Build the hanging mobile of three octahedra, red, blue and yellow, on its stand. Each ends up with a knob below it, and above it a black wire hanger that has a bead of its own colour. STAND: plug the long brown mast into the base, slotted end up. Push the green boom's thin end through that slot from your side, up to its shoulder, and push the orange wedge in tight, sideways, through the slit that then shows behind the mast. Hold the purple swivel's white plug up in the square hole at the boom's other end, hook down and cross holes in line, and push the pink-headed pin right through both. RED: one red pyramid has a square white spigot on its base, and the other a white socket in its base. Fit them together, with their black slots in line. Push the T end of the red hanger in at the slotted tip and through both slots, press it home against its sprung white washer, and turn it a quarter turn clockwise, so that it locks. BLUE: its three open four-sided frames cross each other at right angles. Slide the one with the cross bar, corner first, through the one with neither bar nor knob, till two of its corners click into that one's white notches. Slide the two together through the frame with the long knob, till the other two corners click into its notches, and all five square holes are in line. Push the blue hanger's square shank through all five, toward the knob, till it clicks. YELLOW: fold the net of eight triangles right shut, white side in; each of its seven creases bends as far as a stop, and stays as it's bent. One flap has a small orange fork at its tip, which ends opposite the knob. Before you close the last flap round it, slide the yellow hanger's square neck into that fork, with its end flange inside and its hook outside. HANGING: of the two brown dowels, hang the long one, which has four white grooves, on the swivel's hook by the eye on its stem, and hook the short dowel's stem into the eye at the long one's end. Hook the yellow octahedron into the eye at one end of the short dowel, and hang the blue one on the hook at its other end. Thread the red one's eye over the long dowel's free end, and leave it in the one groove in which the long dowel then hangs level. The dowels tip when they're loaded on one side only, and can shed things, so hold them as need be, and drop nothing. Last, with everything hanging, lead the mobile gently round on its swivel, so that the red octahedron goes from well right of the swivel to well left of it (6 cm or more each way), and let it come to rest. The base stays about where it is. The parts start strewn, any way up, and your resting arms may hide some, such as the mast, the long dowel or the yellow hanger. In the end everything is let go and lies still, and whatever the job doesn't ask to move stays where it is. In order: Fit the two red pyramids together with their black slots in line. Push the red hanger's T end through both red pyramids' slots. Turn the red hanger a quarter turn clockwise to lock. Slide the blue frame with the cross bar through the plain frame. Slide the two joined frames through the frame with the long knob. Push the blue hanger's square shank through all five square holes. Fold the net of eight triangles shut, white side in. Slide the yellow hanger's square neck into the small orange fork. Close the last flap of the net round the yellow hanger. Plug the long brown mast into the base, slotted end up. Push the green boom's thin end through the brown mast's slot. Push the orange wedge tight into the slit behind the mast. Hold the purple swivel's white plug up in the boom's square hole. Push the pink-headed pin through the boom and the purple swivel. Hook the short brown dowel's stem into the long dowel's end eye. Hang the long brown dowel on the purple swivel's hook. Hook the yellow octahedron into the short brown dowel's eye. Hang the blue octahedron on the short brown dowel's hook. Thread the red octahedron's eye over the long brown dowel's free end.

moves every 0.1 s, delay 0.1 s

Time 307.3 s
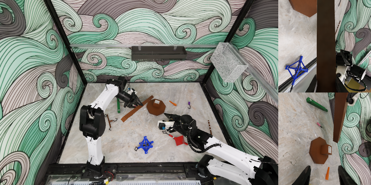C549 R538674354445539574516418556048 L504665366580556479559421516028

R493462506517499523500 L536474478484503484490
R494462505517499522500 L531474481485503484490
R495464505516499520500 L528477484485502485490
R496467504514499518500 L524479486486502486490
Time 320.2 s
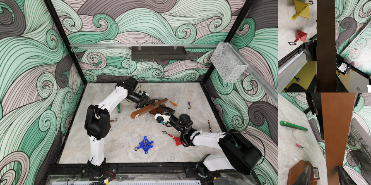C549 R529667366435503576541417539051 L522657360589533468542414530028

R503493491501500501508 L508501478489505498490
R505488489502501502500 L507501478489505499490
R504486488503501502500 L505502481489504499490
R503487489503501502500 L504503483490504500490
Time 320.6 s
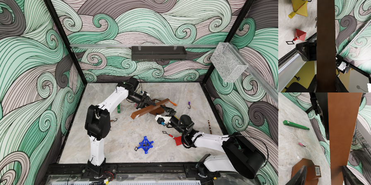C549 R530667364434505575540418540061 L523656359589531466542414530028

R503486489503501502500 L503504485491503500490
R502486490503501502500 L502506489492502501490
R503486491503501502500 L502506491493502501490
R503486492504501503500 L501507492494501502490
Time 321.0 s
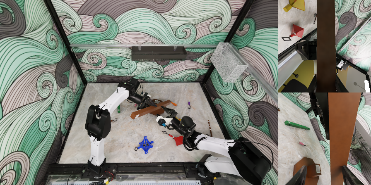C549 R531666361435506576540418540061 L524655356588528463540414532028

R503485492504501503500 L500508494495501502490
R503484492505501503500 L500508497496500503490
R504480492505502504500 L500505498498500502490
R503481495506502504500 L500505500
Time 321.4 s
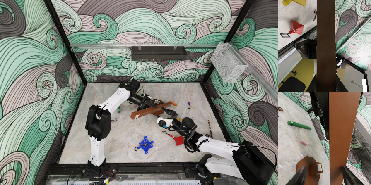C549 R532666359435507576540418541061 L524655354588526460541416535028

R502484496505502503500 L499505502
R501491498503501502500 L496501511503498500490
R501493498503501501500 L492499521505495499490
R501493498 L492499521506495499490
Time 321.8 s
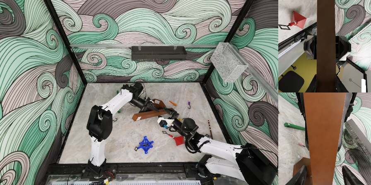C549 R532664358435503576542418539061 L526657349585527455545420539028

R501493498 L497499515506497499490
R501494498 L501499508505499499490
R500496498 L502500504504500500490
L502502502
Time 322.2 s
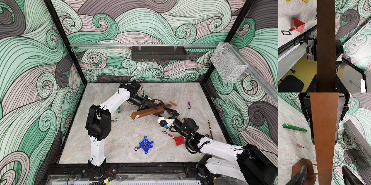C549 R532662358436501577543418537061 L524656353587526459542417537028

L501503501
R501502500 L500504501
R501502500 L500503501
R500502500 L500503500
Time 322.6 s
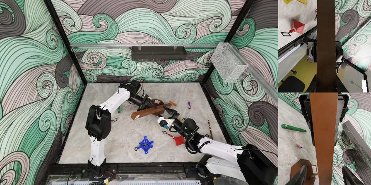C549 R532661358436500577543417536061 L524656354587527460542417536028

R500502500 L500502500
R500503500 L500502500
R500503500
R500502500
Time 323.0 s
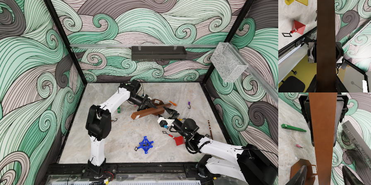C549 R532661358436500577543417536061 L524656354587528460543417536028

R500503500
R500503500
R499502503
R498500506
R496500508
R494498508501499501500
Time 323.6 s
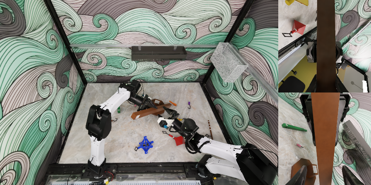C549 R532663358436502577542417537061 L524656354587528460543417536028

R494494510502499502500
R493490511503499503500
R493487511503499503500
R493485512504499504500
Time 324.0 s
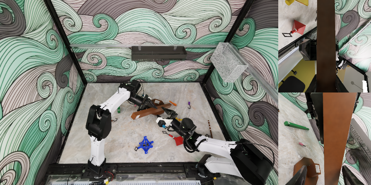C549 R531666360436504577541417538061 L524656354587528460543417536028

R494486511504499503500
R495488510503499503500
R496488508503499503500
R496487506503500503500
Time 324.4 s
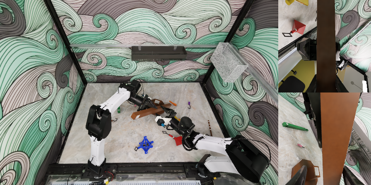C549 R530665362435502576542417538062 L524656354587528460543417536028

R497488505502500502500
R498488505
R497488505
R497489504
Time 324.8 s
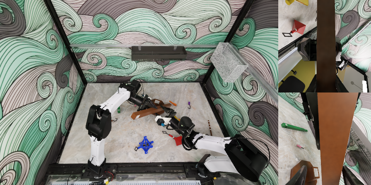C549 R529664362435501576542417537062 L524656354587528460543417536028

R498493504
R500499502
R501502501
R500503501
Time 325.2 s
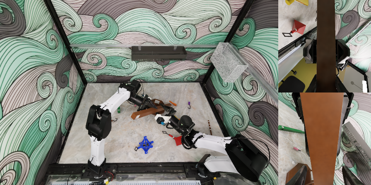C549 R529662363435498576543417535062 L524656354587528460543417536028

R500502501
hold
hold
hold
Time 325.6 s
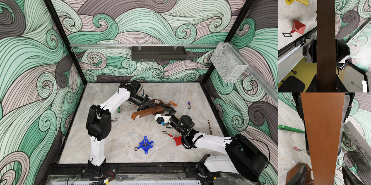C549 R529662363435499576543417536062 L524656354587528460543417536028

hold
hold
hold
R500500500500500501460
R500500500500500501460
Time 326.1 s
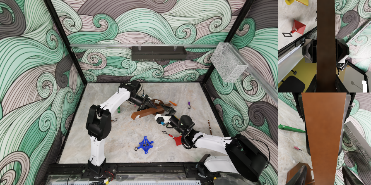C549 R529662363435500576543417536052 L524656354587528460543417536028

R500500500500500501460
R500500500500500500473
R500500500500500500474
R500500500500500500474
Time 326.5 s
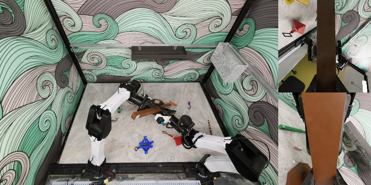C549 R529662363435500576543417536028 L524656354587528460543417536028

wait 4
L500500500500500500528
L500500500500500500528
L500500500500500500524
R500496499
R501494499
